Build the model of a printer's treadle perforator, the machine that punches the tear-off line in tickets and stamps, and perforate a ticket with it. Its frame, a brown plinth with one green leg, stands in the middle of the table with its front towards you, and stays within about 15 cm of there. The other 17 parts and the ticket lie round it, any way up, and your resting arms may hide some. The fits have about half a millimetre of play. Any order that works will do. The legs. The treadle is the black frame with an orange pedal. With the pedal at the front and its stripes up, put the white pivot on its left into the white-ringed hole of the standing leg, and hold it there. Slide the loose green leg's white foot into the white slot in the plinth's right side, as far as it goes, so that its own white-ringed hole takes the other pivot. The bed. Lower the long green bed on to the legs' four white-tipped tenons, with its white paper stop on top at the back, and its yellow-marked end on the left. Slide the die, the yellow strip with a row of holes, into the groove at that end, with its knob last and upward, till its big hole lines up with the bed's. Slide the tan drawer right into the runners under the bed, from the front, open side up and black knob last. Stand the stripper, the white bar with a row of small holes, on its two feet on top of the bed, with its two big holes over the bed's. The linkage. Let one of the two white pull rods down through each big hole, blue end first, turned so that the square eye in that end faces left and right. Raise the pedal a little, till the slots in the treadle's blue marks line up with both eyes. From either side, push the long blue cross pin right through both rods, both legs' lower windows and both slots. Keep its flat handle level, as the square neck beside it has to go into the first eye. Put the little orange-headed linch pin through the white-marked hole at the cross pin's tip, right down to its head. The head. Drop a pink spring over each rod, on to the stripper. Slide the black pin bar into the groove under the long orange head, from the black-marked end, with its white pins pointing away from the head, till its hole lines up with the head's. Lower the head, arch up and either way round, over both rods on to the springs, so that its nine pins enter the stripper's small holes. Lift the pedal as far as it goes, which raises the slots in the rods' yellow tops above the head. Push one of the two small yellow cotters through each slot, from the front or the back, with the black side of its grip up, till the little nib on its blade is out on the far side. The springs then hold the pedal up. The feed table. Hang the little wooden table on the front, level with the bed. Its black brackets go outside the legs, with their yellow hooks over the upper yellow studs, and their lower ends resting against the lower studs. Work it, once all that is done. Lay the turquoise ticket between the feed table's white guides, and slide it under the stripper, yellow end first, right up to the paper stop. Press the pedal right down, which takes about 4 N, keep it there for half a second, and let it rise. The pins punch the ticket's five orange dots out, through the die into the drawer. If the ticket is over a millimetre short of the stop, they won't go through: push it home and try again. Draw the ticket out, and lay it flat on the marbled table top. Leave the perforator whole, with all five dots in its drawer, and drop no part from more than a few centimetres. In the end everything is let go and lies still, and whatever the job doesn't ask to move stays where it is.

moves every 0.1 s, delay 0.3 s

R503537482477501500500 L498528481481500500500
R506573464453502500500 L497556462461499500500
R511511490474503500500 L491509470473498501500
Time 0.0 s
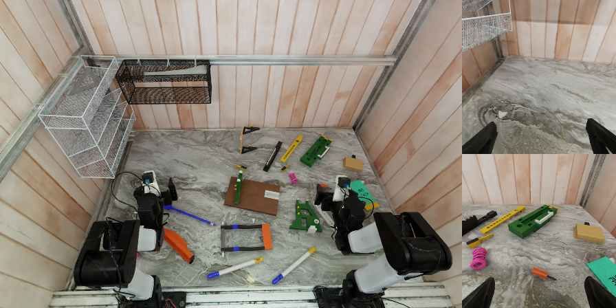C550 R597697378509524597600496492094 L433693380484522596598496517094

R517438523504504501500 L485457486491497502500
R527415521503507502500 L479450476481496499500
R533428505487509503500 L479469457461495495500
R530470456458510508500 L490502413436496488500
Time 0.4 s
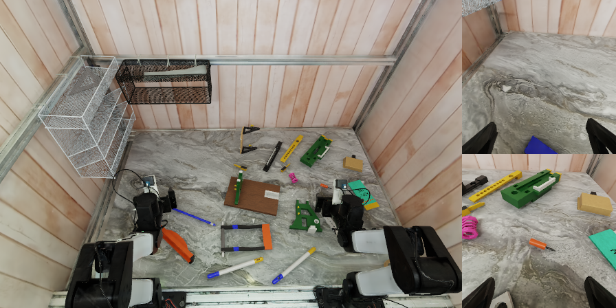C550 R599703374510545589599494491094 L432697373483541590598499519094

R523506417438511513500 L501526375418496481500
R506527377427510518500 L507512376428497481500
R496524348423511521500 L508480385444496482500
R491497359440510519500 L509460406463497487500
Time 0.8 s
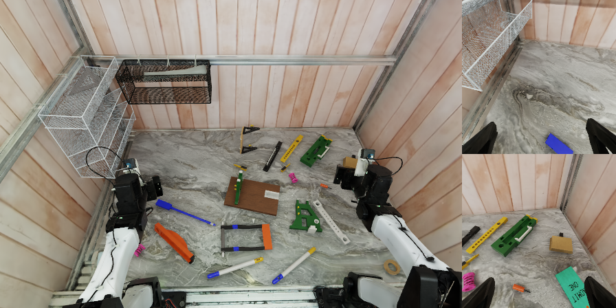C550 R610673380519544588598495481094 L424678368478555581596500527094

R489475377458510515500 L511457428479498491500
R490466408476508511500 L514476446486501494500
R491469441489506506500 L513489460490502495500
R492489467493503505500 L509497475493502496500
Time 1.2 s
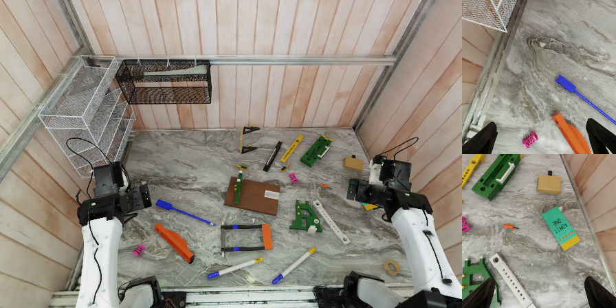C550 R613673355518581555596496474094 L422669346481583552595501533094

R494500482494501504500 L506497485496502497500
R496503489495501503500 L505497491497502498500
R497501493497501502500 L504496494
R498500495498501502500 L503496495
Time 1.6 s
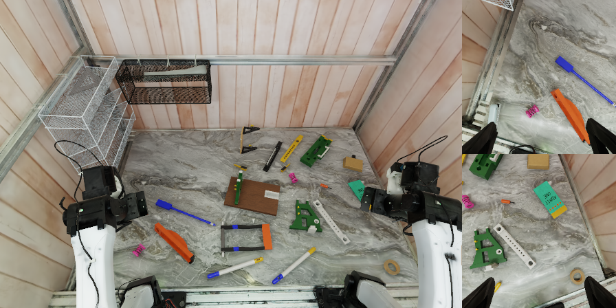C550 R612663339517587546595498469094 L425664336484588545594501533094

R498499495 L503497496
R498499497 L502497497
R499498498 L501498498
hold
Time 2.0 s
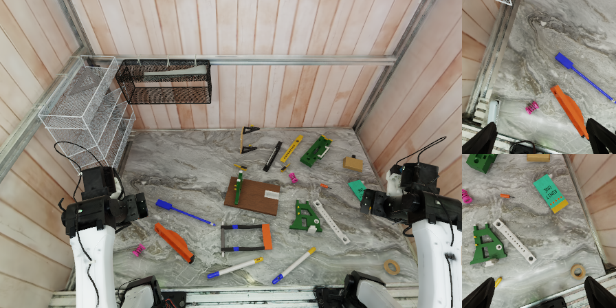C550 R611664337516588544595499468094 L425664335485589544595500532094

hold
hold
hold
hold
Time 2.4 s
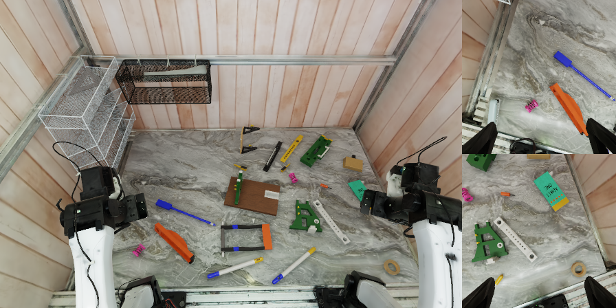C550 R611664336515589543595499468094 L426664334486589543595500531094

R494507508496498503500
R488514515491497506500
R474526524483494509491
R463537530475493512491
R452546528469491512489
R447550524466490510493
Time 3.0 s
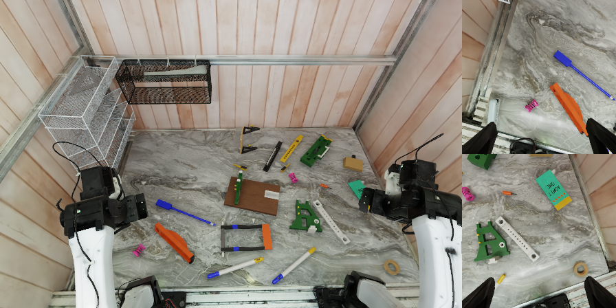C550 R609665339512591539595501469092 L426664334486589543595500531094

R446553513467491506491
R448556505469492503494
R459555494474495501493
R468552489479496499495
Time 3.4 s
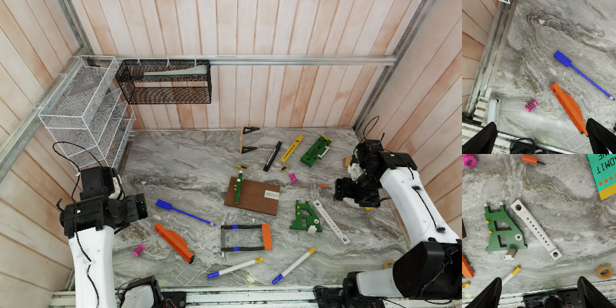C550 R595681351498600507598503481078 L426664334486589543595500531094

R479543487486498499495
R485540483488499499500
R492527483491499499500
R496516487494499499500
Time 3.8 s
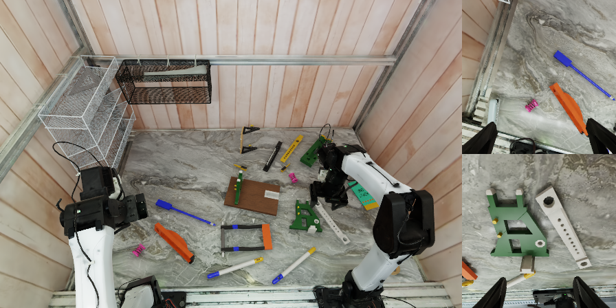C550 R581698353497598482599501488069 L426664334486589543595500531094

R498507488495499499500
R499506487495499499500
R500505485494499499500
R500505485494499499500
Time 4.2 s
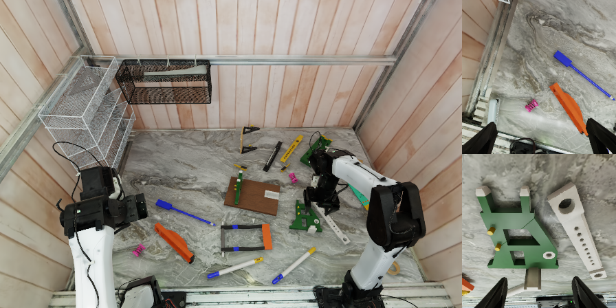C550 R579705353497598478599500488067 L426664334486589543595500531094

R500504486494499499500
R500502490495499499500
R500501492496499499500
R501501495
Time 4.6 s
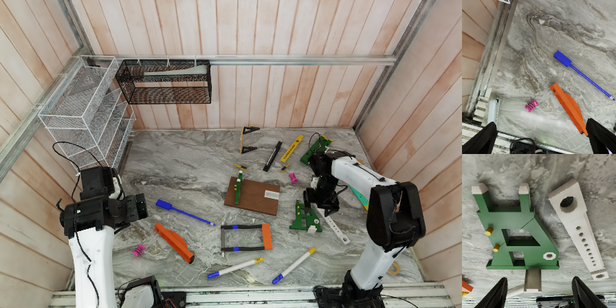C550 R579706351497597477599500488067 L426664334486589543595500531094

R501500497
R501500498
hold
hold
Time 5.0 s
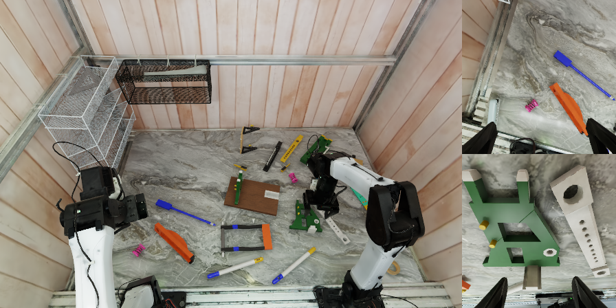C550 R578706349498596474599499489067 L426664334486589543595500531094

hold
R500510498
R500521495
R500526495501501500500
R499525500503501501500
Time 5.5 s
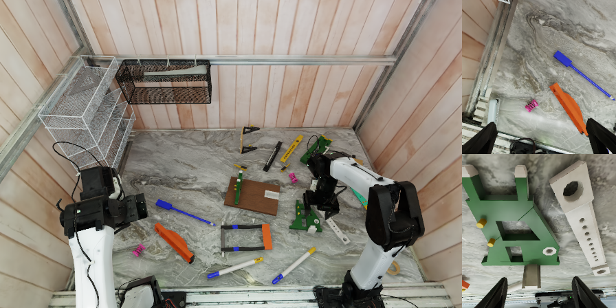C550 R579706349498596473599499489067 L426664334486589543595500531094

R497521505505501501500
R497518507505500501500
R497512507505500501483
R497509508504500501483
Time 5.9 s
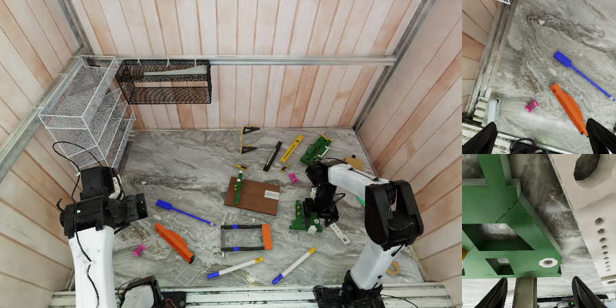C550 R579713344499595469599497489067 L426663334486589544595500531094

R499508507504500500490
R500508506504500500500
R500508506504500500500
R500508506503500500500
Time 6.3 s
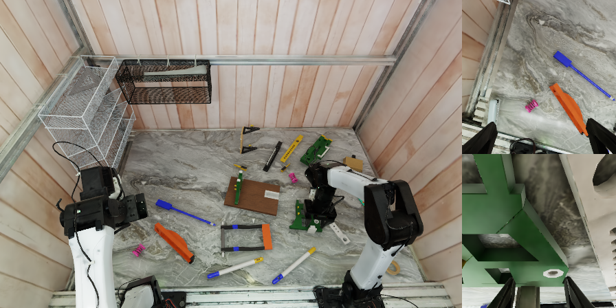C550 R578715344497595470599499488051 L426663334486589544595500531094

R500508506503500500466
R500508506503500500466
R500508505503500500470
R500508504502500500470
R500508504502500500470
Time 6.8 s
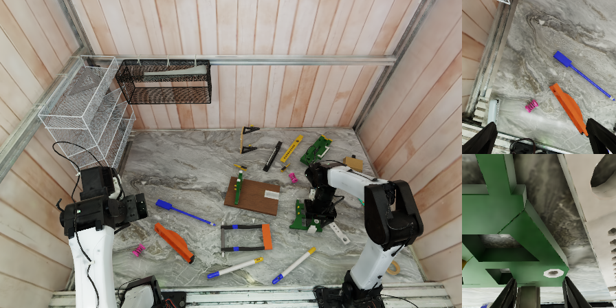C550 R578715345497596471599499488048 L426663334486589544595500531094

R500508504
R500508504
R500508504
R500508504
R500508504
R500508504
R500508504
R500508504
R499508504
R500498503
R500489503
R500481504
R499474505503500500490
R499474506503500500490
R499477506504500500490
R500482504504500500490
R500484503503500500490
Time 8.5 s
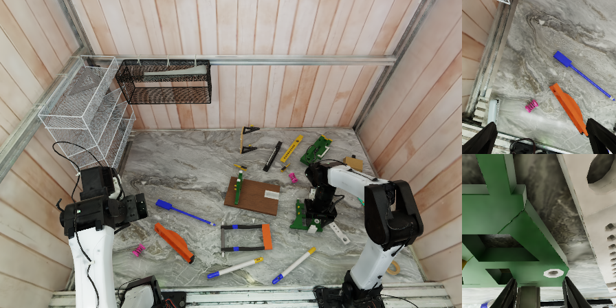C550 R578714345498595470599499488047 L426663334486589544595500531094

R500485504504500500490
R499485505504500501490
R499487505504500501490
R499492504
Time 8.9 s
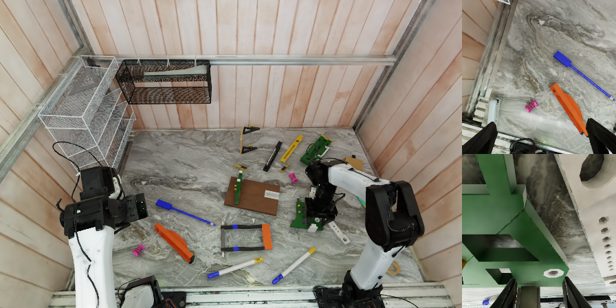C550 R578712345498595470599499488047 L426663334486589544595500531094

R500498501
hold
hold
hold
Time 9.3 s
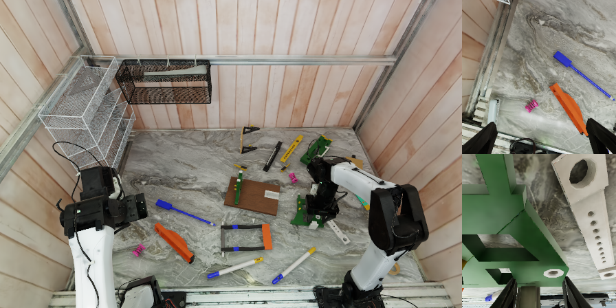C550 R578708346497596473599500488047 L426663334486589544595500531094

R494494506503492508490
R488488511506484516490
R476481529516478528490
R465477543524475537490
R464478552532474539490
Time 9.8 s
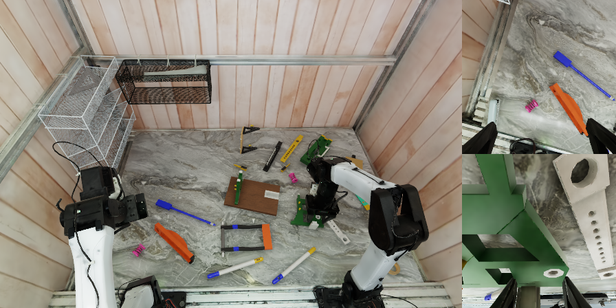C550 R578708346496596474600502491047 L426663334486589544595500531094

R465481557537472539490
R468483554539471536490
R471485550541471534490
R473487543542471531490
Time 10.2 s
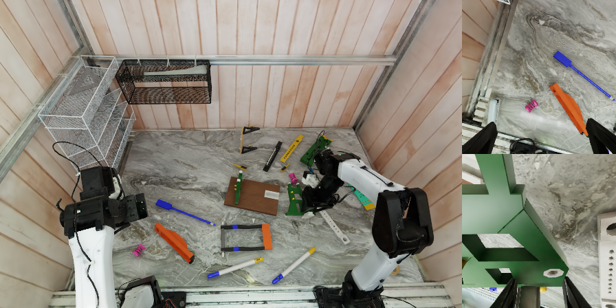C550 R571703356472595488594530515047 L426663334486589544595500531094

R475487539543471529490
R478485537545471528490
R479484535547472527490
R482487531548473525490
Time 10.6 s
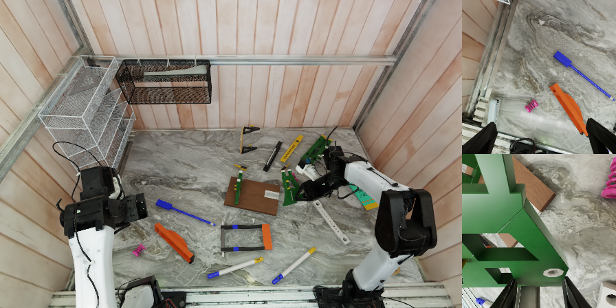C550 R565701367446584508576544548047 L426663334486589544595500531094

R483489527549474524490
R486491524547477521490
R489493522545481520490
R492502515538485516490
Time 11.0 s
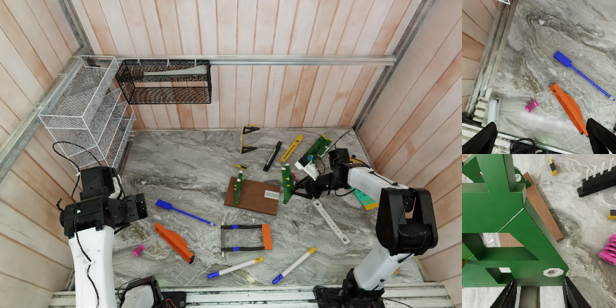C550 R561699375427565521552534578047 L426663334486589544595500531094

R494511509531487512490
R490514500522488511490
R487512494516488512490
R485504499517489511490
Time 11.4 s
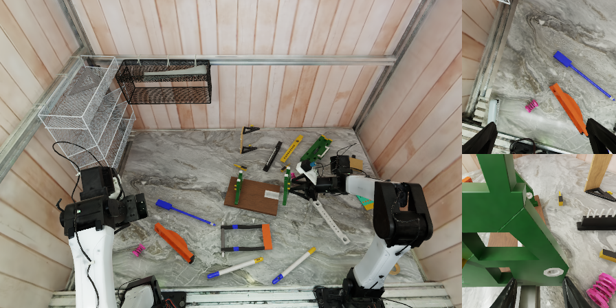C550 R559702379416546527536511593047 L426663334486589544595500531094

R486496507521491510490
R483503502512493509490
R479513491502493508490
R483513488497495507490
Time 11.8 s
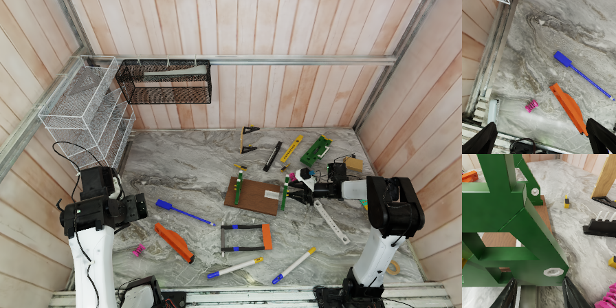C550 R557708379412538527529501596047 L426663334486589544595500531094

R489508490497496506490
R492502493500496506490
R492502493500496505490
R492502493500496505490
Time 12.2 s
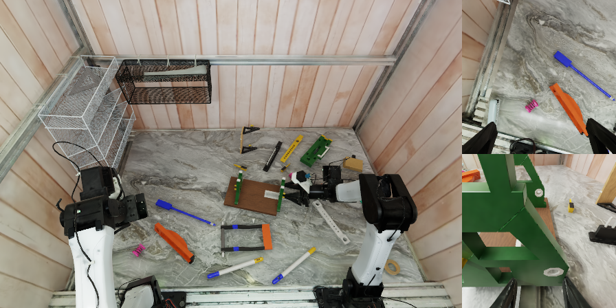C550 R554711379410535525527499596047 L426663334486589544595500531094

R492502493501496505490
R492502494501496505490
R492501494500496504490
R492501494500496503490
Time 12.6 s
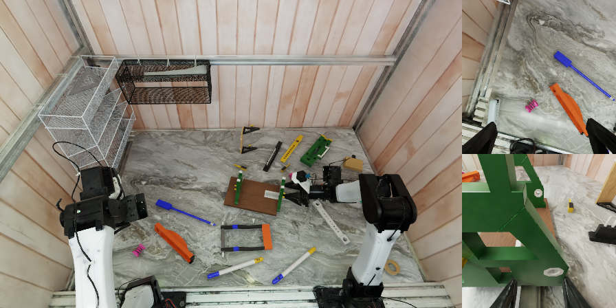C550 R554711379410534526527499596047 L426663334486589544595500531094

R492501494500496502490
R492501494500496502490
R492501494500496502490
R492501494500496502490
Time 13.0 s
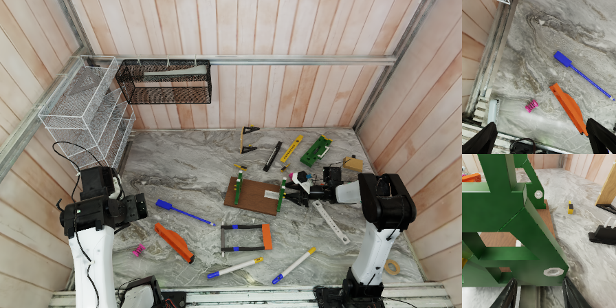C550 R554711379409532525527499596047 L426663334486589544595500531094

R495501493500496503490
R498501493500496503490
R501501492501496504490
R502501491501497504490
R502501492501497503490
R502500494500498503490
R503499497
R503499498
R503499499
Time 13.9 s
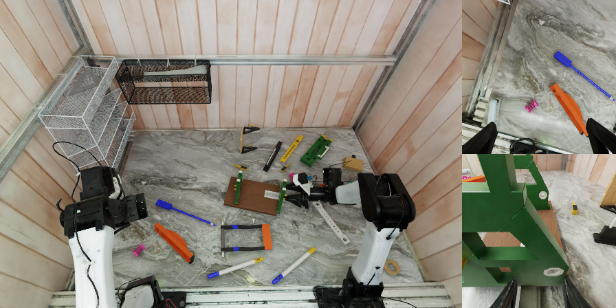C550 R554711378408531523525500597047 L426663334486589544595500531094

R503499498
R502499498
R501499499
hold
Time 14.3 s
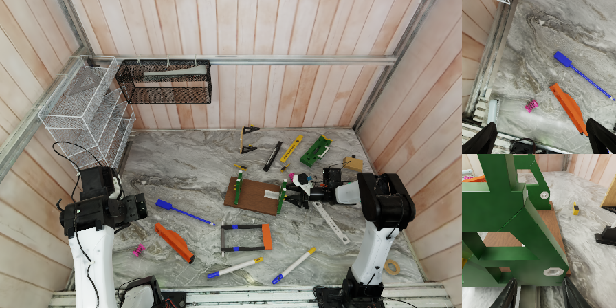C550 R554711377407530523524500597047 L426663334486589544595500531094

hold
R502501501
R502501501
hold
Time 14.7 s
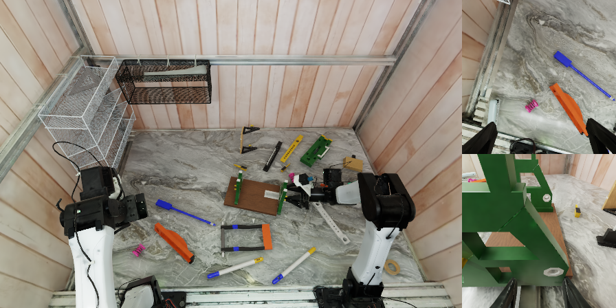C550 R554711377407528522522500597047 L426663334486589544595500531094

hold
hold
hold
hold
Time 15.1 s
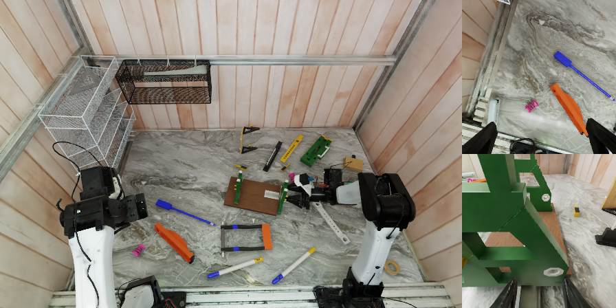C550 R554711377407528522523500597047 L426663334486589544595500531094

R501501502
R501501502501501499490
R502501503
R502500503
R501500504
R501500503
R501500503
R501500503
R501500503
R501500503
R501500502
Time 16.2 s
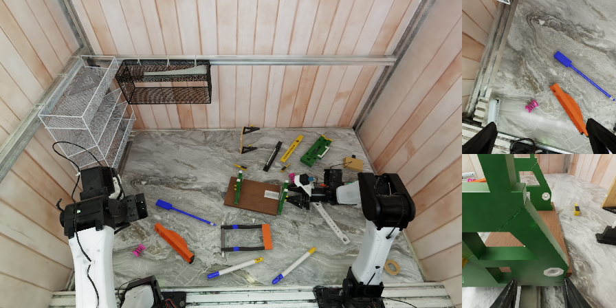C550 R554711377407528522523500597047 L426663334486589544595500531094

R501500502
hold
hold
hold
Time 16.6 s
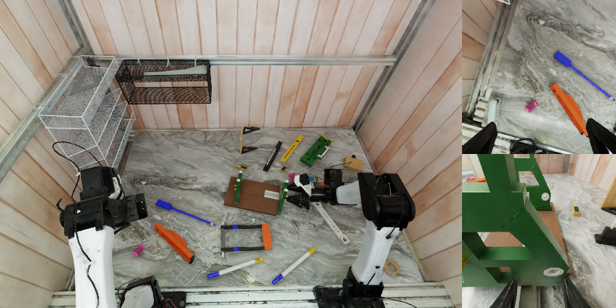C550 R554711377407528522523499597047 L426663334486589544595500531094

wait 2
R499499501
R498499501
R497499500
R497499500
R498500500
R498500499
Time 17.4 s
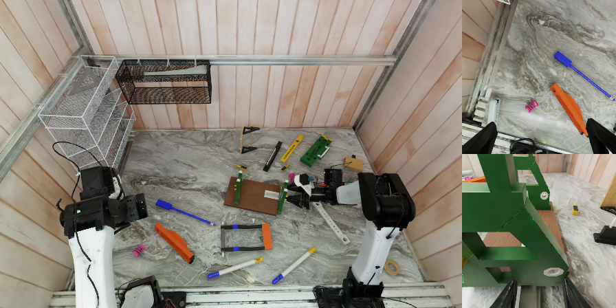C550 R555711377407529523524499597047 L426663334486589544595500531094

R498500499
R499500499
R499500498
R499500498
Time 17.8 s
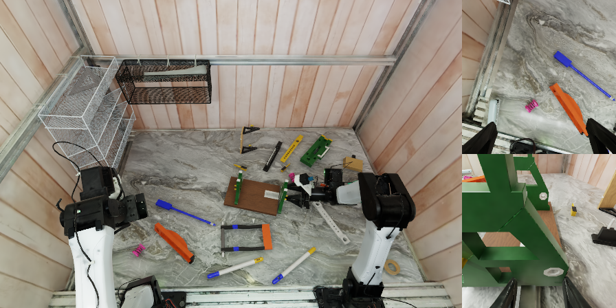C550 R555711378407529524524498597047 L426663334486589544595500531094

R499501498
R499500498
hold
hold
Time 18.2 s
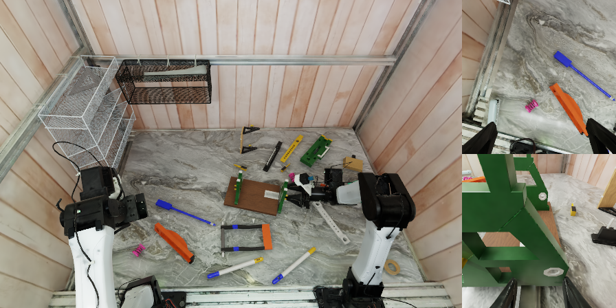C550 R555711378407529524524499597047 L426663334486589544595500531094

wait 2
R498499500
R498499500
R497499501
R497499502
R497499502
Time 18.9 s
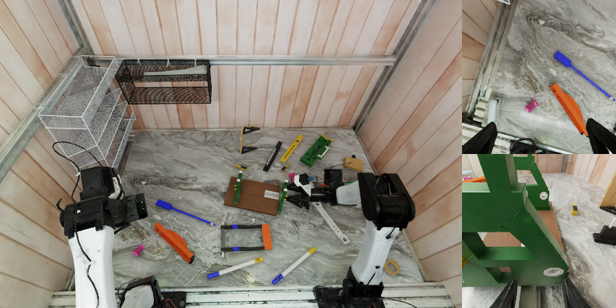C550 R554711377407529523524499597047 L426663334486589544595500531094

R497499502
R494499502
R492499502
R490499503
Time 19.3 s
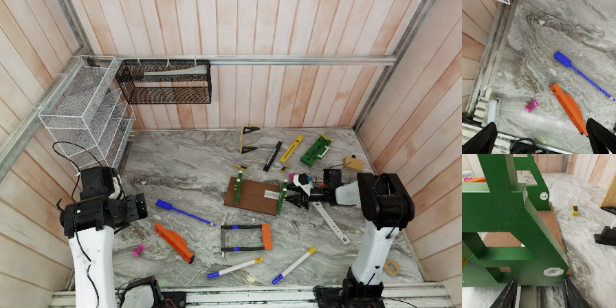C550 R554711378407529523524500597047 L426663334486589544595500531094

R488499504
R489498504
R491499503
R492499503
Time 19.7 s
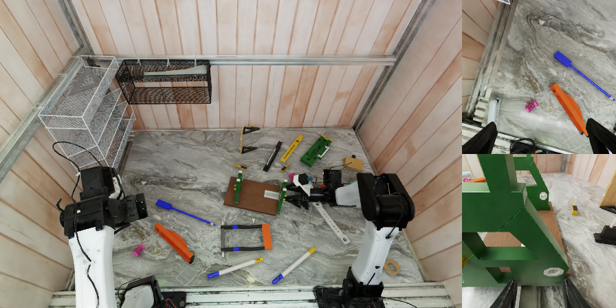C550 R553711378407529524525501597047 L426663334486589544595500531094

R492499503
R492499503
R492499503
R492499503
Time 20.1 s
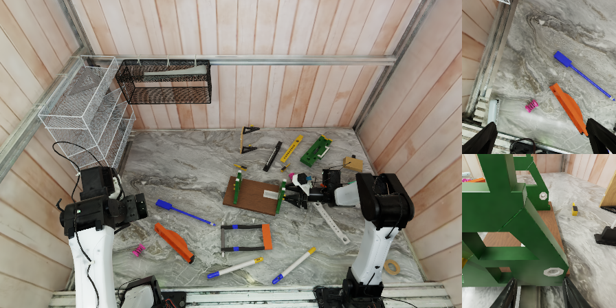C550 R553711378407529524526501597047 L426663334486589544595500531094

R492499503
R492499503
R493499502
R494499502
R495499502
R496499501
R496500501
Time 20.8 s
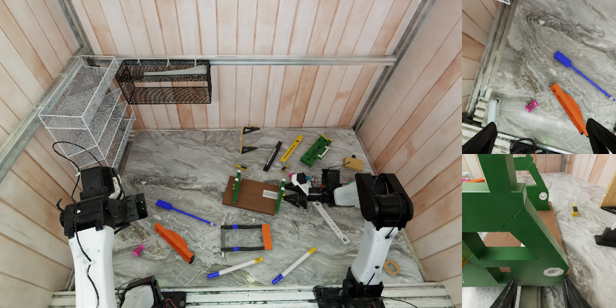C550 R552711378407529524526501597047 L426663334486589544595500531094

R496499501
R496499501
R496499501
R496499501
R496499501
R496499501
R496499501
R496499501
R499499501
R502500500
R505500500502500500490
R507500499
R508500499
R508500499
R508499499
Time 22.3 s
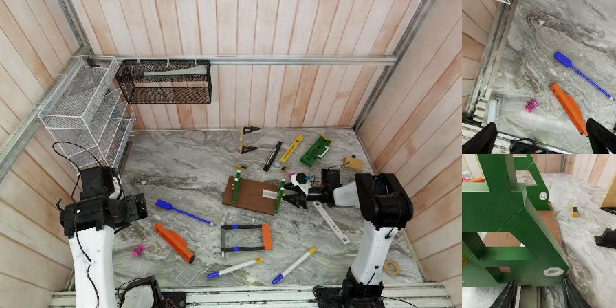C550 R552711378408529524526500597047 L426663334486589544595500531094

R508499499
R507499499
R507499499
R507499499
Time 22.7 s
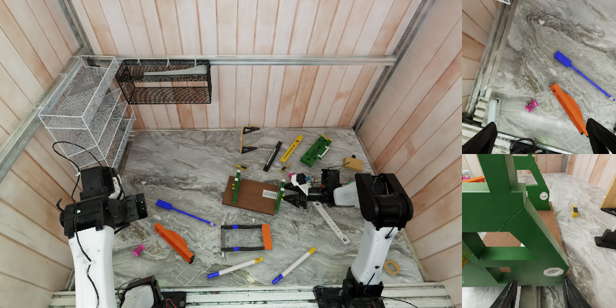C550 R552711378408529524525499597047 L426663334486589544595500531094

R506499498
R505498499
R503498499
R500497498
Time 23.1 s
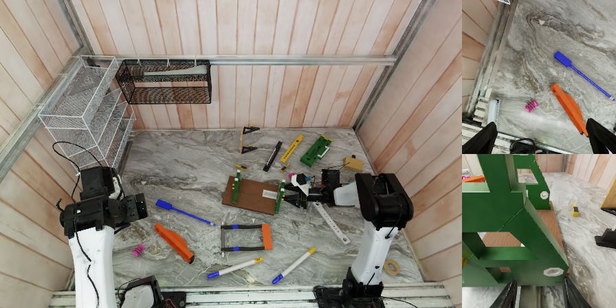C550 R552712378408530524525499597047 L426663334486589544595500531094

R499497499
R499497500
R499498500
R500498500
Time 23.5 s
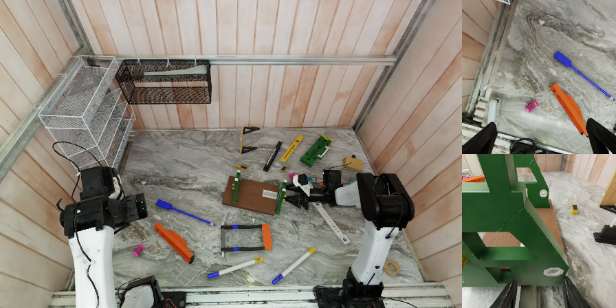C550 R554712378408530524525499597047 L426663334486589544595500531094

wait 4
R498498501
R496498500
R495498501
R496498502
R497499501
R497499500
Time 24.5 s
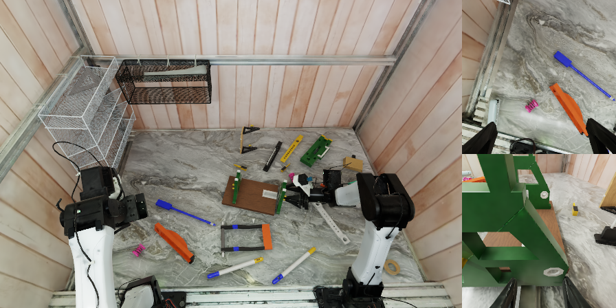C550 R553711378407529524525499597047 L426663334486589544595500531094

R497500500
R497500500
R497500500
R498500500
